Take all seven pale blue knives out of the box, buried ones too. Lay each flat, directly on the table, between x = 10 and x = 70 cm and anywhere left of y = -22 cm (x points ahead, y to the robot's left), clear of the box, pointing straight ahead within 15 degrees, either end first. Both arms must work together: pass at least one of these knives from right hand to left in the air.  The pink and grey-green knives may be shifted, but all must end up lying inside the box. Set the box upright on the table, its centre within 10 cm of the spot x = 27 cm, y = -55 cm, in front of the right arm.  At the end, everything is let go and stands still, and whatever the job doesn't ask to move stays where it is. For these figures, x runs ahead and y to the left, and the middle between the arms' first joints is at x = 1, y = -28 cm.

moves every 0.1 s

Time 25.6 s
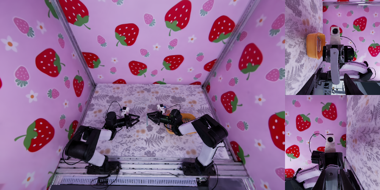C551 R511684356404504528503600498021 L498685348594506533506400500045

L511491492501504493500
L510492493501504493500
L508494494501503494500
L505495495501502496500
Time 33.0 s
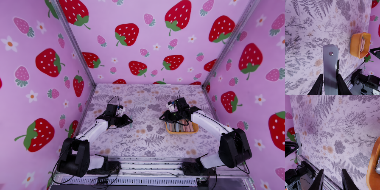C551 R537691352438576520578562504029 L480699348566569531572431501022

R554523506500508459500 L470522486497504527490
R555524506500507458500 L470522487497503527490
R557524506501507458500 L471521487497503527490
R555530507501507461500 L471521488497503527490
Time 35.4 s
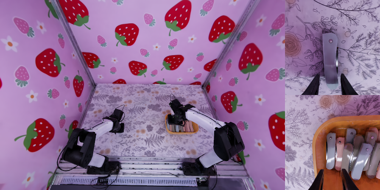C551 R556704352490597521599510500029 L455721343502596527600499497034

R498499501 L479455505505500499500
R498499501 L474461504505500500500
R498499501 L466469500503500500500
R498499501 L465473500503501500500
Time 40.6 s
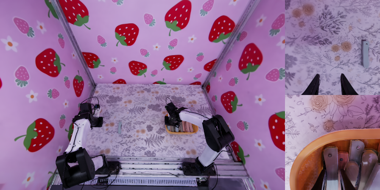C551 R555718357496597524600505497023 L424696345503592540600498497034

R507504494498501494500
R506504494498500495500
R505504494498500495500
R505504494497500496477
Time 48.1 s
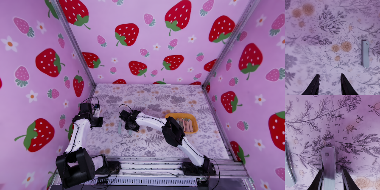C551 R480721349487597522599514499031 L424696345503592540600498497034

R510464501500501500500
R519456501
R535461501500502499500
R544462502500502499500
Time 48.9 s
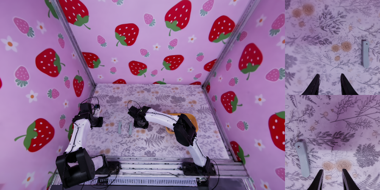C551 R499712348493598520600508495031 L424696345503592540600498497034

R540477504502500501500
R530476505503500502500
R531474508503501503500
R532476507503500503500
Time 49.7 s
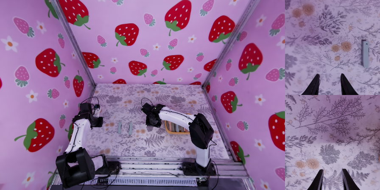C551 R521707349497598520600505491031 L424696345503592540600498497034

R543481501
R533481503
R533482504502500501500
R534484502502499500500
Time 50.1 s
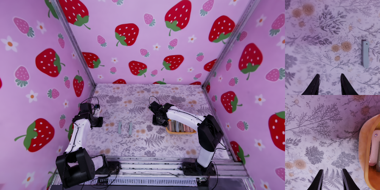C551 R533705350499598521599503489031 L424696345503592540600498497034

R543486500501500499500
R534485501
R533485503502500500500
R536487502
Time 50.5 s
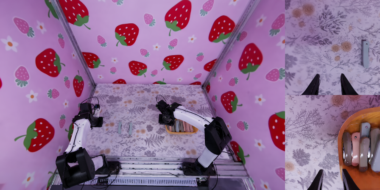C551 R544703351501598521599501487031 L424696345503592540600498497034

R544490500501500499500
R535489501
R532488501502499500500
R532490501501498499500
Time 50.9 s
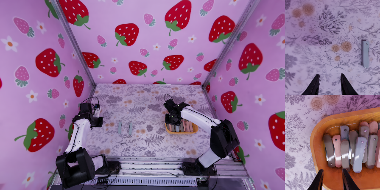C551 R556703351504598520599499485031 L424696345503592540600498497034

R534492499
R533491500501499499500
R521491498
R514496498
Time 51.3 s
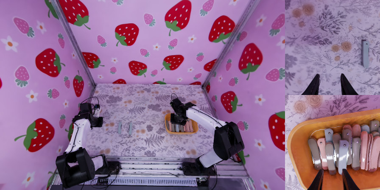C551 R565703352506598520599497485031 L424696345503592540600498497034

R511500498
R511502498502499501500
R509500501503500502500
R506498503503500502500
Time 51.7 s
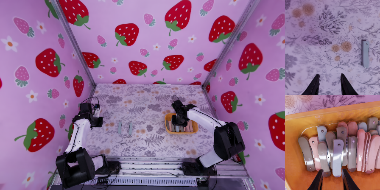C551 R569706350508598518599495485031 L424696345503592540600498497034

R506497504504500502500
R506497503503500502500
R507499502503500502500
R505497502503500502500
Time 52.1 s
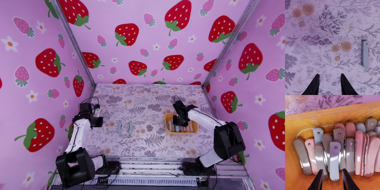C551 R570708351508598518599495484031 L424696345503592540600498497034

R503495502503499502500
R501492502503499502500
R501491502503499502500
R501492501502500502500
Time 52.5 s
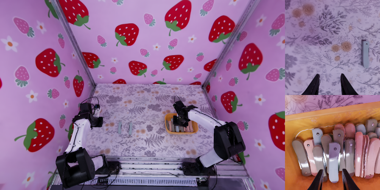C551 R571709351508598519599495485031 L424696345503592540600498497034

R501492501502500502500
R501493500
R500495500
R499498499
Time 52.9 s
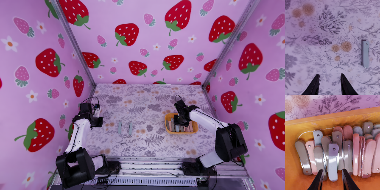C551 R571707352507597521599497485031 L424696345503592540600498497034

R499500498
R499501498
hold
hold
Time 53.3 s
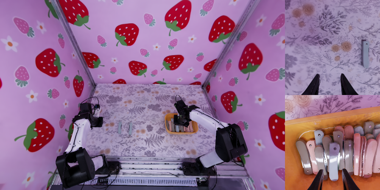C551 R571707352506598521599497485031 L424696345503592540600498497034

hold
R502509499
R504518498500501500500
R504523498
R502521502
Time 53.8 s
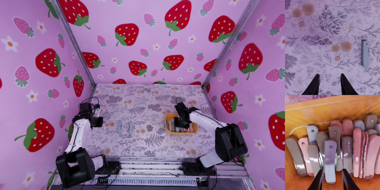C551 R572711349506598519599497484031 L424696345503592540600498497034

R499518507
R498519507
R498516505
R498512504
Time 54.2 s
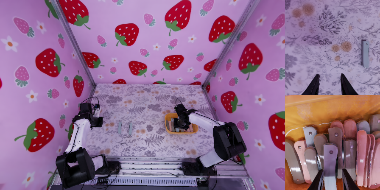C551 R572715350506598520599497484031 L424696345503592540600498497034

R498507504
R499506503
R500506502
R500506501
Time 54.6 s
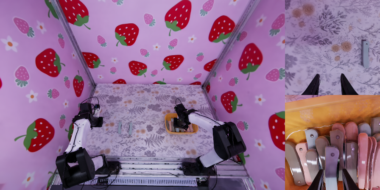C551 R572715351506598521599498484031 L424696345503592540600498497034

R500506500499500499469
R500504500500500500469
R500502500500500500477
R500502500500500500477
R500502500500501500477
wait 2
R500490500
R500479500
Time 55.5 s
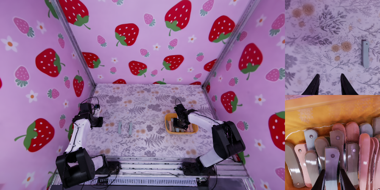C551 R572716351506598521599498484023 L424696345503592540600498497034

R500463500
R500448501
R499453503
R500465499
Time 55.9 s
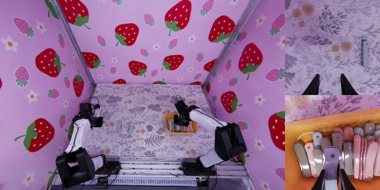C551 R572708352506598521599498484023 L424696345503592540600498497034

R502480495
R502485495
R500485498
R500484500
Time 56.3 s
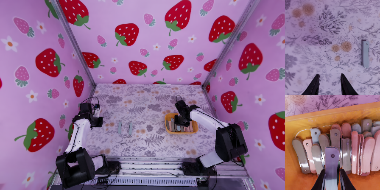C551 R572707350507598519599496484023 L424696345503592540600498497034

R499485502
R499487504
R499493502
hold
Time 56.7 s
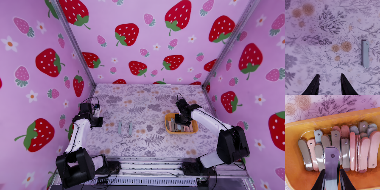C551 R572703351506598521599498483023 L424696345503592540600498497034

hold
hold
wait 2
R486500496500499500490
R472499491
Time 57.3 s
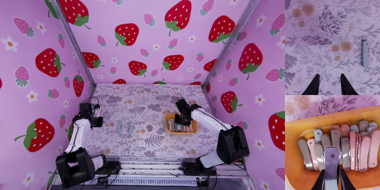C551 R570703350506598521599498483023 L424696345503592540600498497034

R469498490500498500490
R465498489
R466500489499500500490
R461501486
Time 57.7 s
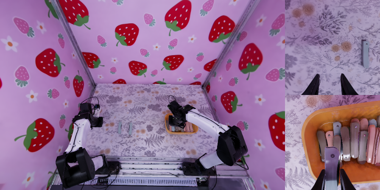C551 R558700347503597523599500488023 L424696345503592540600498497034

R472504489
R472505489498502498490
R471506488498502498490
R463505486499500498490
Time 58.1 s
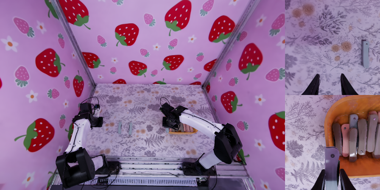C551 R547700344501597523599501489023 L424696345503592540600498497034

R471506488
R472508489
R471510489499501497490
R463511487499500497490
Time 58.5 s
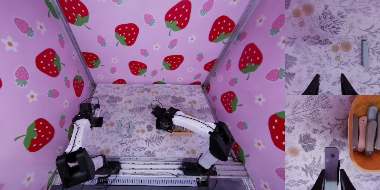C551 R535700340500597523600502491023 L424696345503592540600498497034

R472510489
R473511490499501497490
R472513489499501497490
R464515487
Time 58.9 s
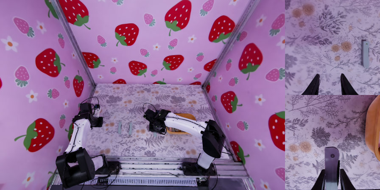C551 R524701337499597523600502492023 L424696345503592540600498497034

R472515488499499497490
R473514489
R472514489500500497490
R463515488
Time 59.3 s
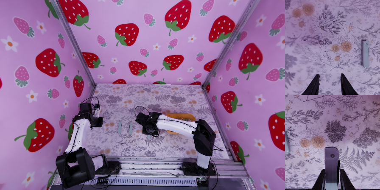C551 R513703333498597523600503494023 L424696345503592540600498497034

R472516488500499497490
R474516488499499497490
R473516488499500496490
R464517487500499497490
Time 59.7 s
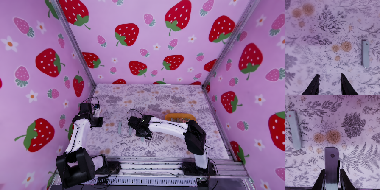C551 R501705330497597522600505495023 L424696345503592540600498497034

R473517488500499496490
R476519486500499495490
R475518488500499495490
R467519487500499496490
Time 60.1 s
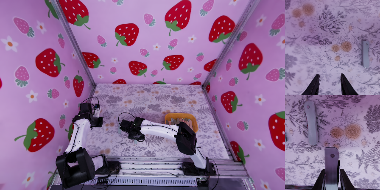C551 R489707327495597523600506497023 L424696345503592540600498497034

R476519488500499495490
R481527487499499494490
R483534488500499494490
R487532491500499494490
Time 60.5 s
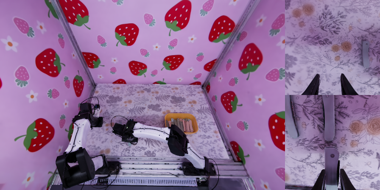C551 R480711324494597522600506498023 L424696345503592540600498497034

R494536493500499494490
R501537496500500495490
R502530499501500496490
R503526499501500496490
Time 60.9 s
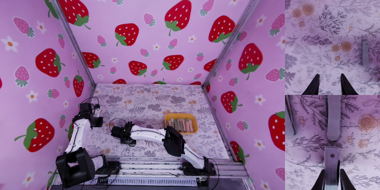C551 R478716323495597522600506498023 L424696345503592540600498497034

R505524499500500495490
R506522498500500495490
R507522498500499495514
R507522498500499495508
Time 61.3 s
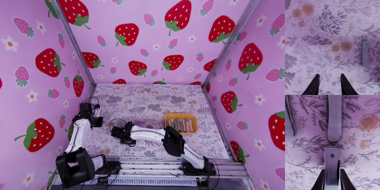C551 R478718323495597522600505498028 L424696345503592540600498497034

R506520498500499495507
R504513498500499496500
R501505499
R501503499
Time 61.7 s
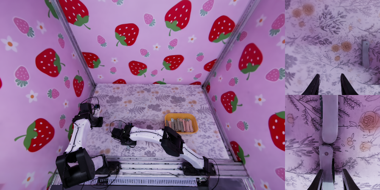C551 R479721323498597522600502498031 L424696345503592540600498497034

R501503499
R501503499
R501503499
R501491499
R501480499
R511469502
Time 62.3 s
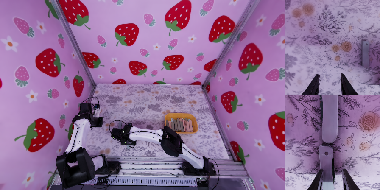C551 R479720323500598522600501499031 L424696345503592540600498497034

R520459506
R532459511
R539457515501501503500
R542457521501501505500
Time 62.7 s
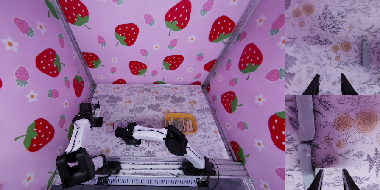C551 R490717323506598520600494500031 L424696345503592540600498497034

R524463519502501507500
R522468518502500508500
R524472517502500508500
R534472517502500507500
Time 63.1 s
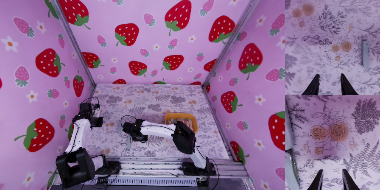C551 R501714327507598520600493499031 L424696345503592540600498497034

R522469516502500508500
R520468518503500509500
R523470517502499509500
R534473517502499507500
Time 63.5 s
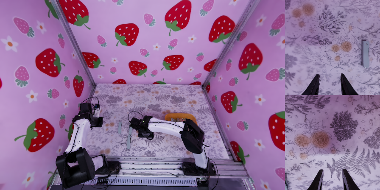C551 R511711332507598520600493498031 L424696345503592540600498497034

R524473514502499507500
R523473516502499508500
R525474515502499507500
R534475515502499506500
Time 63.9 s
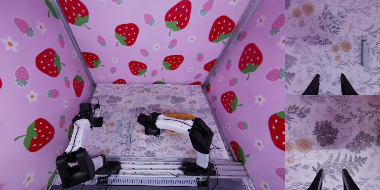C551 R522709336507598520600493498031 L424696345503592540600498497034

R525475514502500507500
R525475514503499507500
R527477514503498507500
R535478515502498506500
